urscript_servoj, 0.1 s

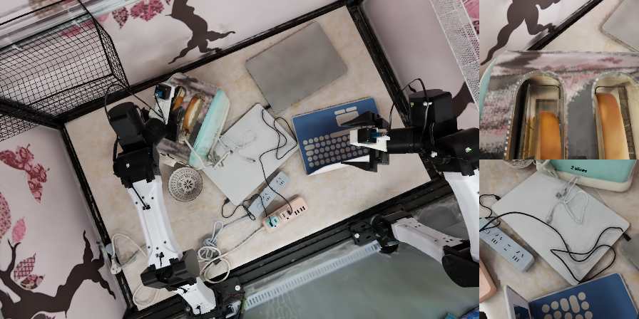R joints -5 81 84 -71 -46 -60, 303 -208 282, 32 69 -65, 90 -43 -2, 93. L joints -5 133 133 -49 30 27, 576 158 211, 52 -54 -66, -71 -71 3, 22. Camera 327 70 959, 7 -3 -100, -39 -92 0
servoj([-0.0856, 1.4165, 1.4720, -1.2446, -0.7968, -1.0422]) # right
rq_move(6) # right
servoj([-0.0909, 2.3149, 2.3150, -0.8522, 0.5184, 0.4673]) # left
rq_move(195) # left

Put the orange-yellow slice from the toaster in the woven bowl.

rq_move(8) # right
servoj([-0.0671, 2.2875, 2.2674, -0.7962, 0.5510, 0.4667]) # left
rq_move(193) # left
